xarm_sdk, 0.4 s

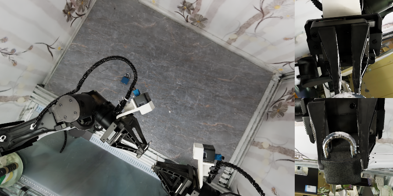R 116 -73 507, 3 99 -12, 21 -13 -97, 15. L 138 -9 502, -21 -97 10, -29 16 94, 31. Camera 234 31 920, 5 2 -100, 48 -87 1
right.set_servo_cartesian([116.2, -73.3, 506.9, -97.3, -12.3, -0.4])
right.set_gripper_position(130)
left.set_servo_cartesian([137.9, -8.9, 502.2, 83.9, -18.5, -10.1])
left.set_gripper_position(279)

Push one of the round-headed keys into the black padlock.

right.set_servo_cartesian([118.9, -73.3, 506.6, -97.3, -12.3, -1.0])
right.set_gripper_position(0)
left.set_servo_cartesian([137.6, -8.8, 502.1, 83.9, -18.5, -10.1])
left.set_gripper_position(169)
